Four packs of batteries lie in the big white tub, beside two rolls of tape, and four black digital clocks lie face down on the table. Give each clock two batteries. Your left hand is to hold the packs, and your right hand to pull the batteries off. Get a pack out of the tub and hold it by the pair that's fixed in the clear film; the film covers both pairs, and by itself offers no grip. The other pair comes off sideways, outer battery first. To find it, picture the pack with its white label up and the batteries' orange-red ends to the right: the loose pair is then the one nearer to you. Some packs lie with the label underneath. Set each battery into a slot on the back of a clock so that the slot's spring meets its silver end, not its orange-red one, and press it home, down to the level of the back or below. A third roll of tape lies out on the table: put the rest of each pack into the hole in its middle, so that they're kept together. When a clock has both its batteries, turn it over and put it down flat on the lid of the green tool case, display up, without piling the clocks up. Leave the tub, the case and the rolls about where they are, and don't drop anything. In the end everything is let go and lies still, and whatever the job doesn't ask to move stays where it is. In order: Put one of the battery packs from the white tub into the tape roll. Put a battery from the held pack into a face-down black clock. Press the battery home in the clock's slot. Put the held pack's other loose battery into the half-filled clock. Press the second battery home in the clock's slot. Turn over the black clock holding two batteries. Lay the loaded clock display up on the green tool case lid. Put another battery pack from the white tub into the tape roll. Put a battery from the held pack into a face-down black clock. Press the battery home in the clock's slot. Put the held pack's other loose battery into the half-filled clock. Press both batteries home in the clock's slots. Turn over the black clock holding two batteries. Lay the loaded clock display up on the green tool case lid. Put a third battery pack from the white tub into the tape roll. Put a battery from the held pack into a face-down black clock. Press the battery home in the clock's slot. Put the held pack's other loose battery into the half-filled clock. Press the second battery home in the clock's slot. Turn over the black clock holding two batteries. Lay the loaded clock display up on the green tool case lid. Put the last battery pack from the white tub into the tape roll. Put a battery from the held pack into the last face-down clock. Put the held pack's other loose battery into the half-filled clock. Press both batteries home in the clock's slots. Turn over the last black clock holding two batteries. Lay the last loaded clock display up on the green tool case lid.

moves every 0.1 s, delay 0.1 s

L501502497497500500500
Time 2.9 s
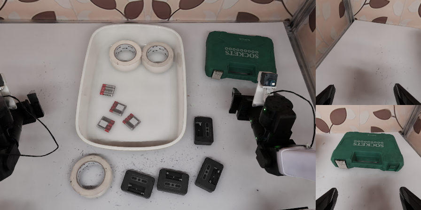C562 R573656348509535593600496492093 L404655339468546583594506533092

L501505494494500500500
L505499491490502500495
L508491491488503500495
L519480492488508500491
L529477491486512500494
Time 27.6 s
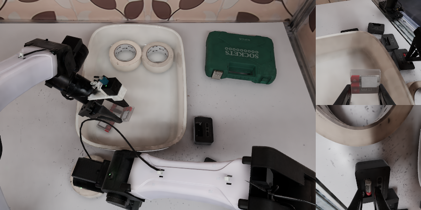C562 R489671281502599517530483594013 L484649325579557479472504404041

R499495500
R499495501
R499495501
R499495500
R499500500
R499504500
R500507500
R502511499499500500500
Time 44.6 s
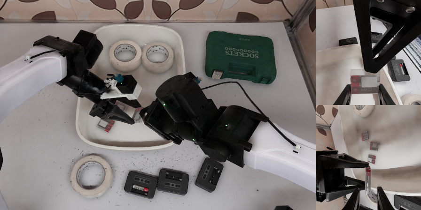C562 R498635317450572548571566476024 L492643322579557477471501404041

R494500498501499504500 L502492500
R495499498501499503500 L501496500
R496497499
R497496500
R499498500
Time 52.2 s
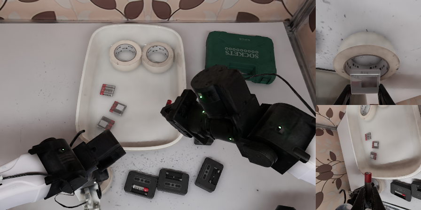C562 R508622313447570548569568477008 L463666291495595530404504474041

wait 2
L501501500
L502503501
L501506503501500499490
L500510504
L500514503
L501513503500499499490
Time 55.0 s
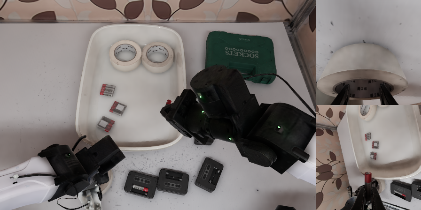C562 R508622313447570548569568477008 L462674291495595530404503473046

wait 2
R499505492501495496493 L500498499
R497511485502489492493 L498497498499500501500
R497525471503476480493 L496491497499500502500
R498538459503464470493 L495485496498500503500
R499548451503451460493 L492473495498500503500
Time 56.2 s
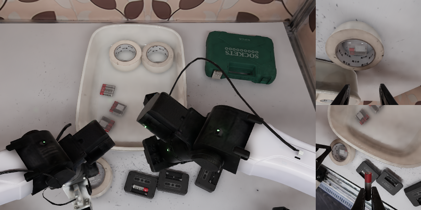C562 R500640293467593518585521549008 L456657291492596528406502466046

R501546457493437468493 L460475496499484501500
R500547460492442472493 L472483498500488500500
R499546469493458480493 L487491498500494500500
R499543476494471486493 L494495498
R504533483495484491493 L499496499
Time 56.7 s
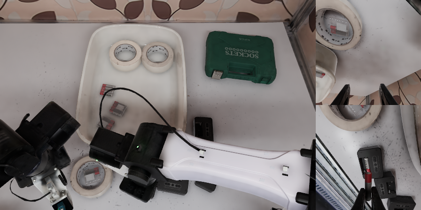C562 R493659280493600502538501592008 L444649291487596527414502450046

R507528487496491493493 L500496500
R512521488496495493493 L500496500
R516518487495496492493 L500496500
R516514487495496492493 L500497500
R516511487496497493493 L500498500
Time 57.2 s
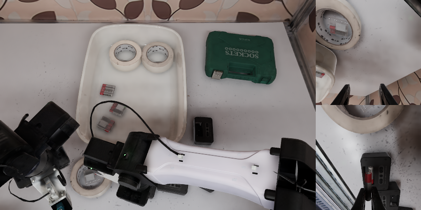C562 R491665279496600501531501595008 L443648291487596526414502450046

R516510487496497493493
R516510487496497493493
R516509488496497493493
R516508488496497493493
R515507489496498494493
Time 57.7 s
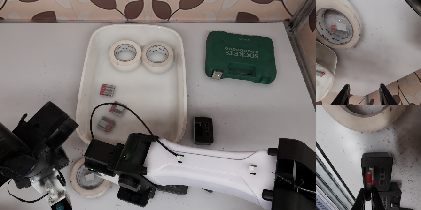C562 R492666279496600500530501596008 L443648291487595527414503449046

R511504492496499495493
R507502495497500496493
R504501497
hold
hold
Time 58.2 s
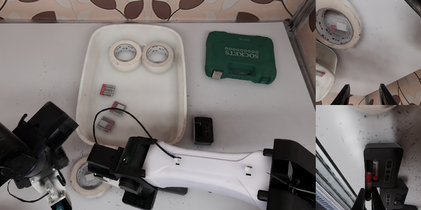C562 R496668276503600497528502596008 L443648291487595527414503449046

R498498501
R498498501
R498499501
R497499501
R497499501
R497499501
R498499501
R498499501
hold
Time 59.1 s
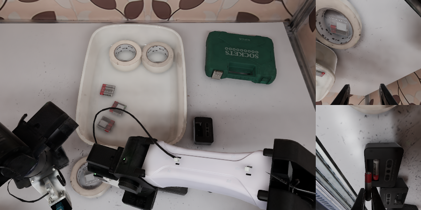C562 R496668276503600497528503596008 L443648291487595527414503449046

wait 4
R498503501501500501493
R496505503502500502493
R497509503
R499512502
R502514501
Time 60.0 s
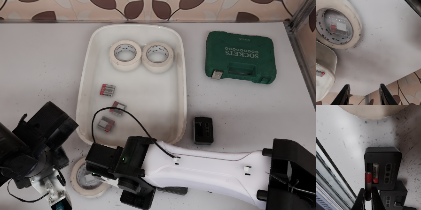C562 R494668277500600497528503596008 L443648291487595527414503449046

R504514500
R504512500
R504510500
R502508500
R500507501501500500493
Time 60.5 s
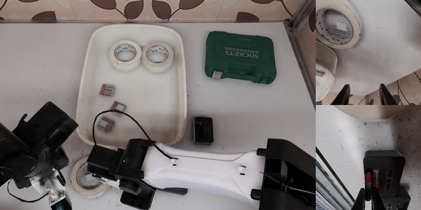C562 R494671277500600498528502596008 L443648291487595527414503449046

R499507501501500501493
R497505501501500502493
R497504501
R498504501500501502493
R500504500
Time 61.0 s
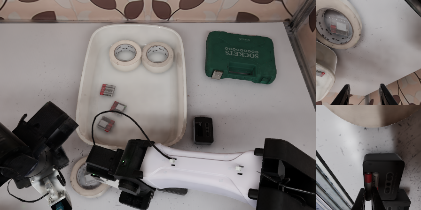C562 R492672277498600498528502596008 L443648291487595527414503449046

R500504500
R501504500
R502504499
R502504499
R502502500
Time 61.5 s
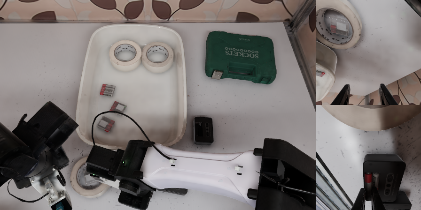C562 R492673277497600498528503596008 L443648291487595527414503449046

hold
hold
hold
R501499500500500500514
R501499500500500500508
R501499500500500500505
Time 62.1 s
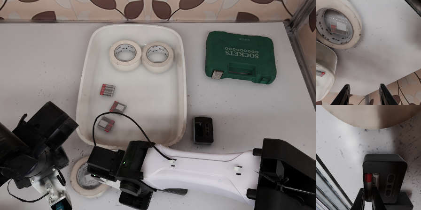C562 R492673277497600498528503596014 L443648291487595527414503449046

hold
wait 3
R502496500500500499500
R503493499
R502490500
R500487501
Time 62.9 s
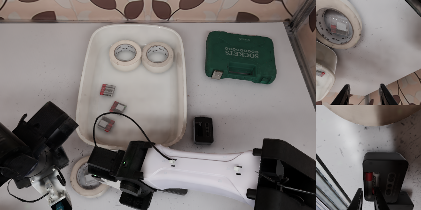C562 R493673277498600498528503596015 L443648291487595527414503449046

R498487504
R495487506501500502500
R495488505502500503491
R496490505502500503491
R496490504
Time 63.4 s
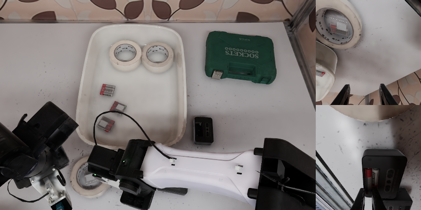C562 R494672277499600497529503596008 L443648291487595527414503449046

R496490504
R496490504
R496491504
R497498503
R498505502
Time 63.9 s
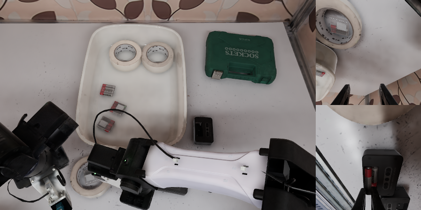C562 R493671277497600498529503596007 L443648291487595527414503449046

R499510501
R499513502
R501517501500500499500
R503520500
R504526500500500496500
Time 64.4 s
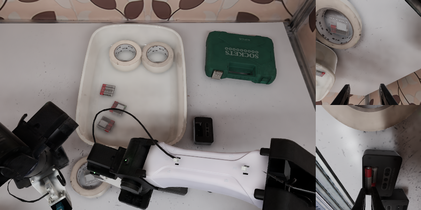C562 R492671278495600498529503596007 L443648291487595527414503449046

R505531500499500495500
R508542499499500492500
R511552499499500490500
R513549498498500490500
R513548497498500490500
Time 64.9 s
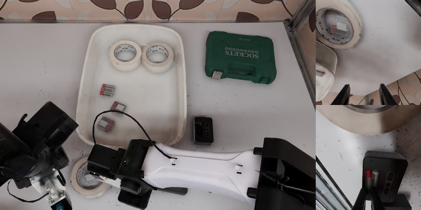C562 R491673278495600498529503596007 L443648291487595527414503449046

R514546497499500490500
R514546497499500490500
R514546498499499490500
R514546498499499490500
R514546498499500490500
R514546498499500490500
R512533497499500492500
R510519498499500494500
R509506498499500496500
R507493498499499498500
R507492498499500497500
R507491498499500497500
R504490499
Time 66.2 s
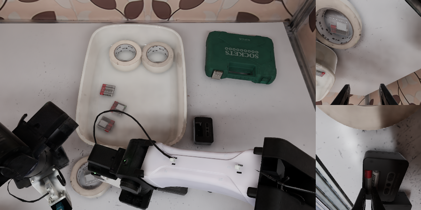C562 R492672278497600497529503596007 L443648291487595527414503449046

R502490500
R501492500
R500493501501499500500
R500496501
R501498500
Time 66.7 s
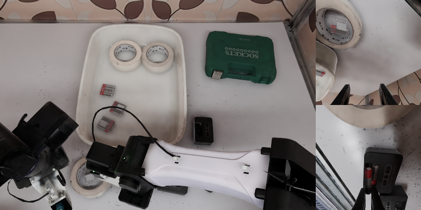C562 R492669278497600497529503596007 L443648291487595527414503449046

hold
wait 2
R504499498499502497500
R508498496498503494500
R508498496498504494500
R507497494496507490500
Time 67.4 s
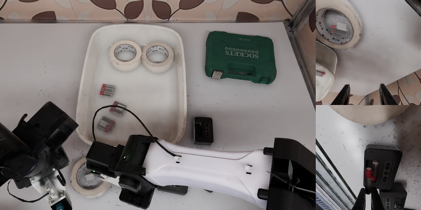C562 R493668277498600497530503595007 L443648291487595527414503449046

R507498492495509487500
R503501494496508489500
R503508495496506490500
R505512494496503491500
R504512494497502493500
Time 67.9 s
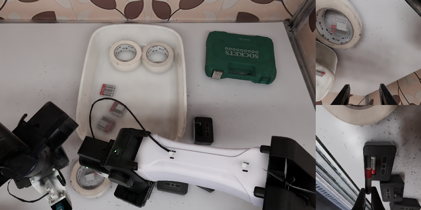C562 R493664278504600495537503593007 L443648291487595527414503449046

R503511495497501495500
R503511494498501495500
R503511495498501496500
R503511495498501496500
R502510495498501496500
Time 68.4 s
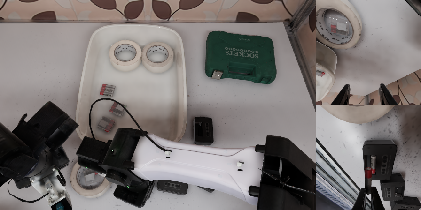C562 R493665277506600495538503592007 L443648291487595527414503449046

R502507496498500497500
R501504497
hold
hold
hold
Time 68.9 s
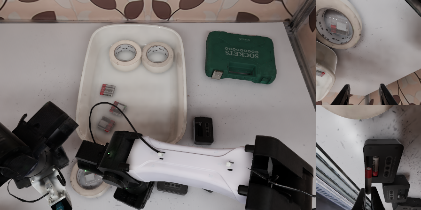C562 R494667276510599493538503592007 L443648291487595527414503449046

hold
R499502501
R499505501501501501500
R499508501
R499511501
R500513501
R501514500
R501513500
R502511500
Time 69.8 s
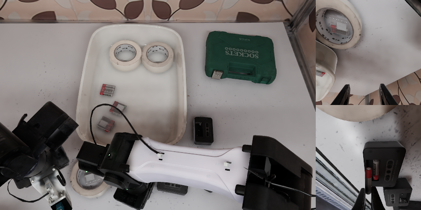C562 R493669276509599493539503592007 L443648291487595527414503449046

R499509501
R497508502
R495507502501500502500
R493506503501500503500
R493504503502500504500
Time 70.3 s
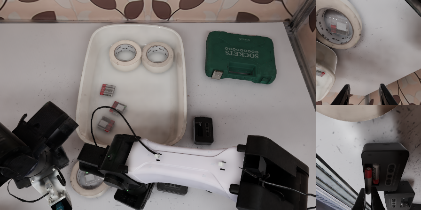C562 R493671276509599493539503592007 L443648291487595527414503449046

R494503502501500503500
R496503502
R497503501
R497503501
R497503501
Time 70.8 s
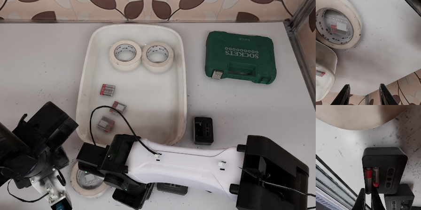C562 R492671277507600494539503592007 L443648291487595527414503449046

R498503501
R499503501
R500502500
R501502500
R502502500
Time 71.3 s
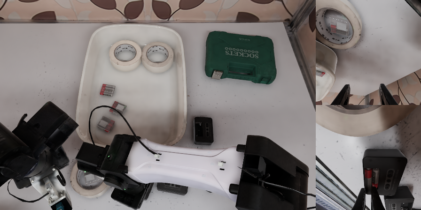C562 R491672277505600494539503592007 L443648291487595527414503449046

R502501500
R502501500
hold
hold
R501500500500500500508
R501500500500500500508
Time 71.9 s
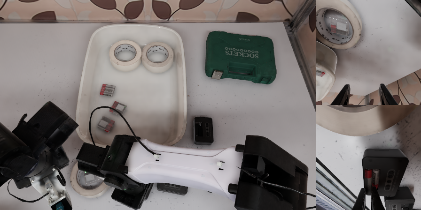C562 R491672277506600494539503592008 L443648291487595527414503449046

R501500500500500500506
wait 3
R501496500
R502493499500500499500
R500491502500501500500
R498489505
R497489505
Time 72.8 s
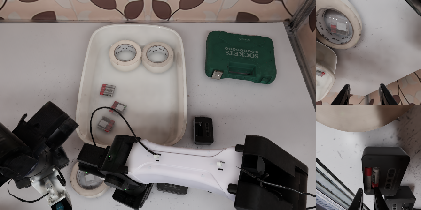C562 R492672277507600494539503592014 L443648291487595527414503449046

R496490504
R498493503
R498494503
R498494503
R498495502
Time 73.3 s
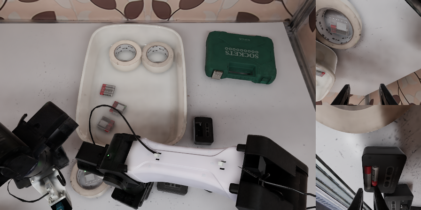C562 R491671277507600494539503592014 L443648291487595527414503449046

R499497501
hold
hold
hold
hold
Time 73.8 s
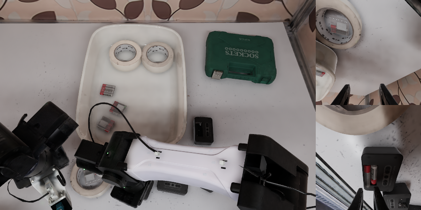C562 R491670278506600494540503592014 L443648291487595527414503449046

hold
R500500500501500501492
R499500500501500501492
hold
hold
hold
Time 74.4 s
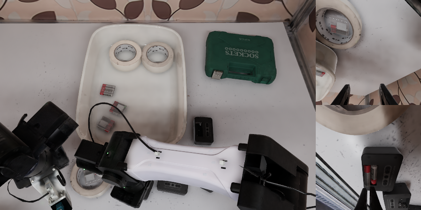C562 R491670278506600494540503592003 L443648291487595527414503449046

hold
R500503499
R500507496
R500510497
R499511498
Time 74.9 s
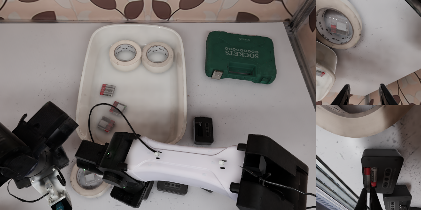C562 R491671278505600494540503592003 L443648291487595527414503449046

R495510500501499502500
R492510501502499504500
R493518502502499502500
R494524502
R502539500501499496500
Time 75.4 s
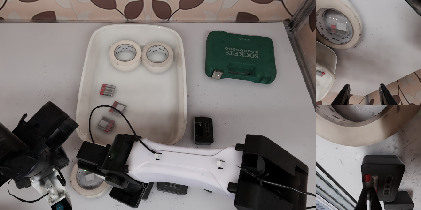C562 R489673278502600495540504592003 L443648291487595527414503449046

R509555499500499491500
R508553498500499491500
R508551498500499491500
R500500500500500500500
R500500500
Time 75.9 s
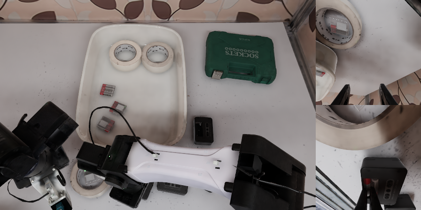C562 R489674278502600495540504592003 L443648291487595527414503449046

R500501500
hold
R503497498500500498500
R507492495499499495500
R508490495499499495500
R509489495499499494500
R506482497499502497505
R502474499500504499505
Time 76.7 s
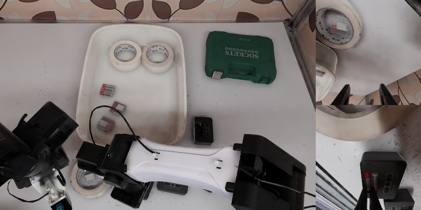C562 R490673278505600494540503592003 L443648291487595527414503449046

R499462507501515510517
R498452513502526521516
R505445520502538531523 L507499500501501499500
R509446525501545536515 L513497499501502497500
R510451526499548540522 L532501496500497493511
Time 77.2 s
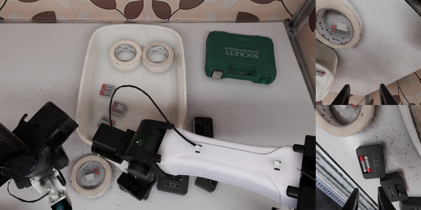C562 R494657282485599497560511579030 L444648290488595527414503450046

R507454526497548543515 L549505493498492488511
R506453527495547547522 L567510489494480485518
R506449530494546551515 L576512486491469482512
R507445531495542555522 L581512485489459483511
R510442531496539558515 L581513484488454485505
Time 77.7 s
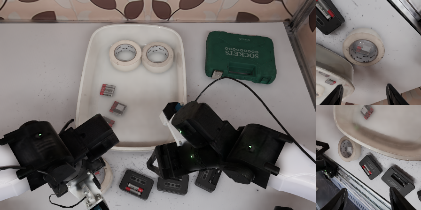C562 R506642292442579517580552530066 L465651287495598521421509440068

R512440531498533558508 L578516486488456488500
R514436531500528558500 L574519487489461490500
R517434530503523555500 L561524490492471493500
R520433528505519552500 L551527493494480494500
R522439526507515543500 L532527495496488496500
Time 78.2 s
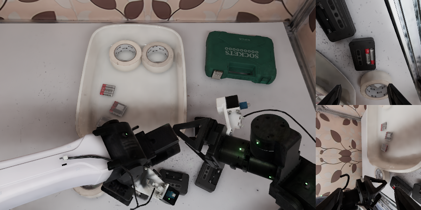C562 R518628303420535548538592496077 L492660285499600508453507412072

R523446524508512534500 L519524497498494497500
R517459518508508523500 L509517497498497498500
R513469513507505515500 L502514496498498500500
R505477506507502509500 L500511495
R501483502506500505500 L500509495
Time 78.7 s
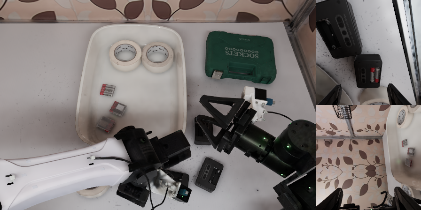C562 R527617312423509563507600494077 L497666285500600507459506409072

R499487500505499504500 L500508495
R499489500505499503500 L500507495
R499490500505499503500 L499507495
R499490500505500502500 L499506496
R500492500504500502500 L499504498
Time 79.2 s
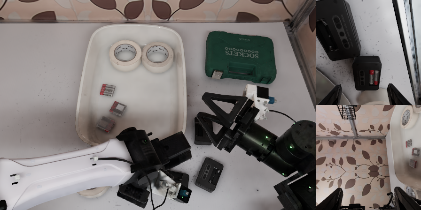C562 R527615313423505563504600497077 L497667284500600506459505409072

R500494500
R500497501
hold
hold
hold
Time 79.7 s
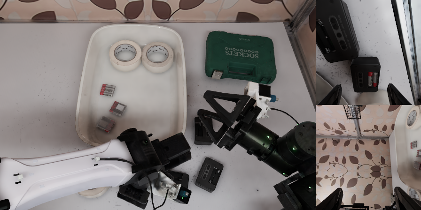C562 R527612313423501563502600500077 L497668284500600505460504409072

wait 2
R500502500 L501501500
L502502500
L503506501501499499500
L505509501501498498500
L505512500
L505514500
